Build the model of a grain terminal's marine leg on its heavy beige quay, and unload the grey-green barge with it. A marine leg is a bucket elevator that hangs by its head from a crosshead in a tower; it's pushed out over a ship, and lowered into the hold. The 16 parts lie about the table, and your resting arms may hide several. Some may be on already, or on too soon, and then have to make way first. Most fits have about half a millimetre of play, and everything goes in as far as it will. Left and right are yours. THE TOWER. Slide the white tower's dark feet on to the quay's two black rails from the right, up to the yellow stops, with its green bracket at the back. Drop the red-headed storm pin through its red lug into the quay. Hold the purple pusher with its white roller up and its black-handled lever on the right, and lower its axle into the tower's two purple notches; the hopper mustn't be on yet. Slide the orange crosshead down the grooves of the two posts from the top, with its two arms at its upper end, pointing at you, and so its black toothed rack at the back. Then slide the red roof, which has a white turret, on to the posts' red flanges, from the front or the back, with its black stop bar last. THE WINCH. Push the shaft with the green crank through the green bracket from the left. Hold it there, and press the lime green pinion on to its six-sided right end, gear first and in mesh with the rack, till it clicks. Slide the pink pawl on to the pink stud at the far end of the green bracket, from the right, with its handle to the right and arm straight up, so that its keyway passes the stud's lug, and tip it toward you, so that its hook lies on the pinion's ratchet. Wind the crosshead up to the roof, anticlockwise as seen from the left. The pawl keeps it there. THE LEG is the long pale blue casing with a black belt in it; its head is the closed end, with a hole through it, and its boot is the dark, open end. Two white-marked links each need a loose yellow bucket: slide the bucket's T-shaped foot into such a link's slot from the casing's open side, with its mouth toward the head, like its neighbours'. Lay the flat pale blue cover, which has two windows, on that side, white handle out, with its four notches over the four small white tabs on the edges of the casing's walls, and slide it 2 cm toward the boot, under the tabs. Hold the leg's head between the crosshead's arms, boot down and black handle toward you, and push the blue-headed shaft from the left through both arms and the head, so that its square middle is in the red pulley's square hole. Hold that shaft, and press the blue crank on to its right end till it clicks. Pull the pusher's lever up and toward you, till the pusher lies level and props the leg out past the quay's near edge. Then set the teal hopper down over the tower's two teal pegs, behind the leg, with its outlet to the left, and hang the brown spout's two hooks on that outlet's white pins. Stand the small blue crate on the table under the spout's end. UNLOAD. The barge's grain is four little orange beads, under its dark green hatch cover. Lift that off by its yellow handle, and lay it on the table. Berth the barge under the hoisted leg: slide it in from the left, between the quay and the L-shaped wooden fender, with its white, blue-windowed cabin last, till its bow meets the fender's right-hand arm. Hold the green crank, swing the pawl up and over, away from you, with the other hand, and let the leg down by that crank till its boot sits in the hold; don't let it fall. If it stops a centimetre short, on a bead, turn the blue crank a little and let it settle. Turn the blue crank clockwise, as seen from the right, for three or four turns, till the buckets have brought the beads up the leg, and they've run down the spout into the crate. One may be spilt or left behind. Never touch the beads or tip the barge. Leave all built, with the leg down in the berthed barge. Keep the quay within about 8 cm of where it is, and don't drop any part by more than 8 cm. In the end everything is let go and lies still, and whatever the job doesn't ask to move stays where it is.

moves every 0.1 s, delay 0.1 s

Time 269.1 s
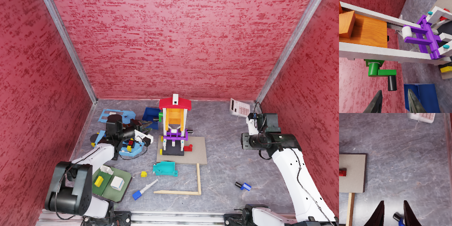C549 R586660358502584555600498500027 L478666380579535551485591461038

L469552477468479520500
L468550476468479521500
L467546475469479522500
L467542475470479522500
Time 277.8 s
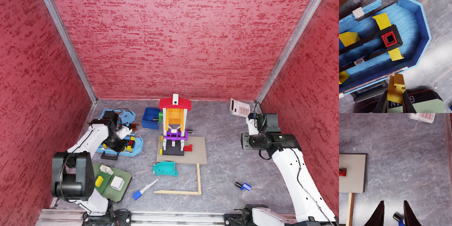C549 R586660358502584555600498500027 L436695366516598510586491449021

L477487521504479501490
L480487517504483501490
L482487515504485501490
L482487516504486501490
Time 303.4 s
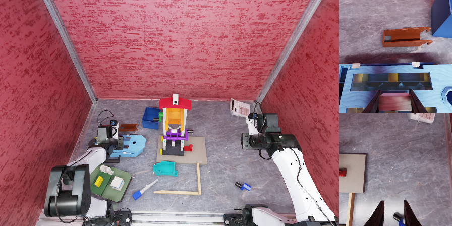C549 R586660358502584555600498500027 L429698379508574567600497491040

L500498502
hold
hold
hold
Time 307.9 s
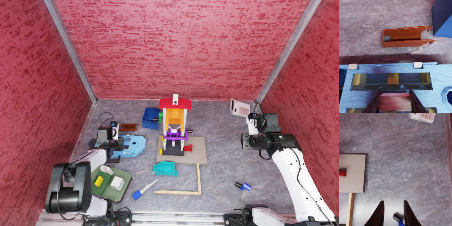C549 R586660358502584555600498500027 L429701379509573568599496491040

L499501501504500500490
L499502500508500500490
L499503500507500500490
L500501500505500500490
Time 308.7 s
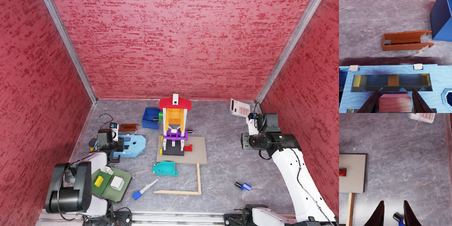C549 R586660358502584555600498500027 L429701380509567573599497490048

L500504497
L500503497
L500502498
L500501499
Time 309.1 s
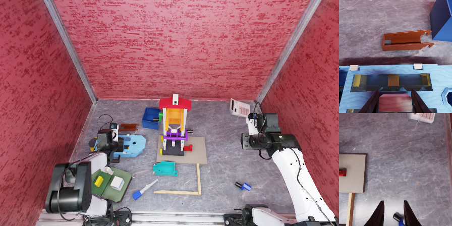C549 R586660358502584555600498500027 L429701380509567574599497490046

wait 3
L496501499
L491501499
L488500499
L488501499
L490501499
L492501500499503501500
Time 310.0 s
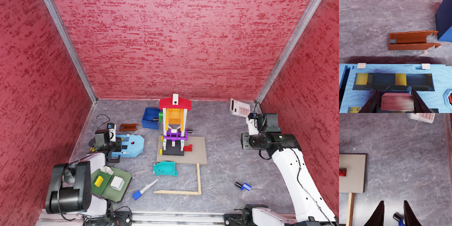C549 R586660358502584555600498500027 L425701379508567574600496493046

L491501500498503501500
L491500500498503501500
L493499501
L496497503
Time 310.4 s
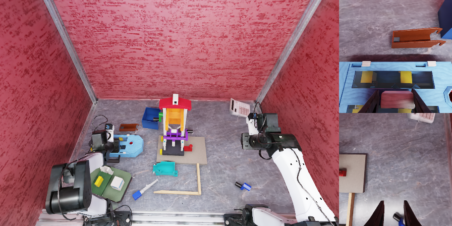C549 R586660358502584555600498500027 L423702378509568573600496492046

L497497504
L497496504
L497496505
L497495504
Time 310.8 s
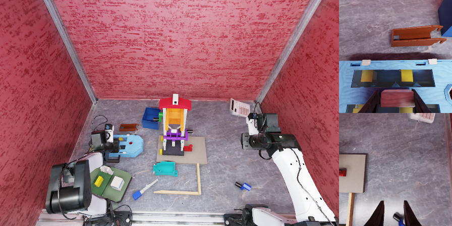C549 R586660358502584555600498500027 L423702378509569572600496491046

L497496504
L497496503
L497496503
L498496503
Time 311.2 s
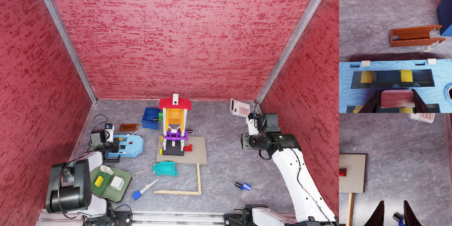C549 R586660358502584555600498500027 L423702379511569571599496489046

L498496503
L498497502
L499498502
L499498502
L499498501
L499498501
L499498501
L499498502
L499498501
L499498501
hold
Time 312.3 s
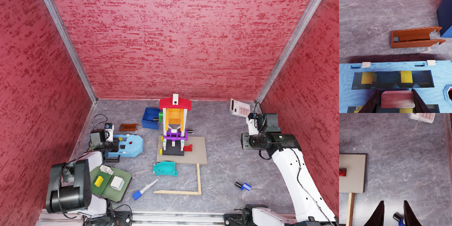C549 R586660358502584555600498500027 L422702379511569572599496489046

hold
L500499501501500500510
L500499500501500500510
L501500499500500500506
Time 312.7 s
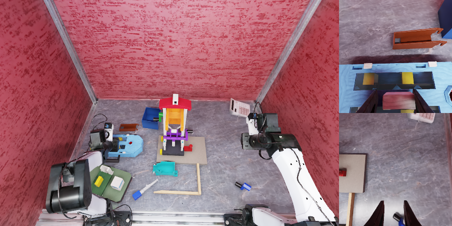C549 R586660358502584555600498500027 L421701380509568573600497490053

L504503498
L504503497
L504503497
L504503497
L503503497
L503493487
L502484477
L508480466497503500500
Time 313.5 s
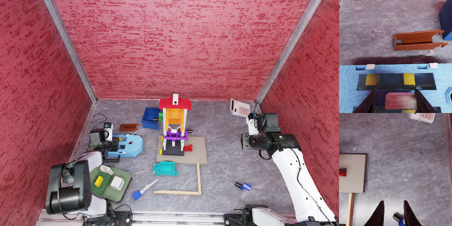C549 R586660358502584555600498500027 L421700380508568573600498491056

L513487457494506500500
L523505452488510501500
L531518450483514501500
L535524451481516502500
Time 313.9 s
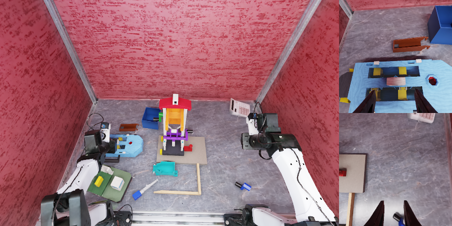C549 R586660358502584555600498500027 L424688371509564576599501488056

L537524452482517502500
L537523451482517503500
L535521452483517503500
L534520452483517504500
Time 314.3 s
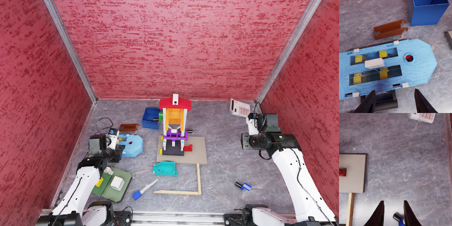C549 R586660358502584555600498500027 L434688361518572567596501472056

L531520451483516505500
L530518452484515505500
L528517453484514506492
L526515454484513506492
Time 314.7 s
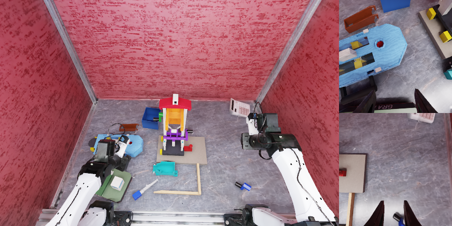C549 R586660358502584555600498500027 L446690350527579555589501455054

L525513455485512506495
L522511455485512506500
L520509456486512506500
L515509461487510506500
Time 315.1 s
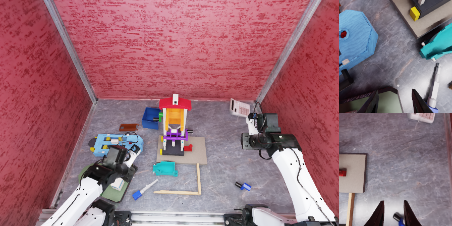C549 R586660358502584555600498500027 L456692338531586541580500440048

L508515459487510508500
L501519459488509509500
L498520461488509509500
L494519470490505507500
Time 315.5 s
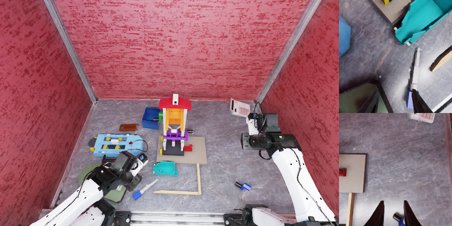C549 R586660358502584555600498500027 L462694328532590529570498429048

L490522473490504508500
L489522474491504508500
L490521473491505508500
L491520475491504507500
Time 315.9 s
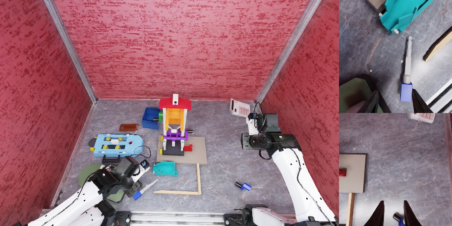C549 R586660358502584555600498500027 L462697322530593522566497425048

L490518478492503507500
L490517481493503507500
L490516482493503506500
L490515482493503506500
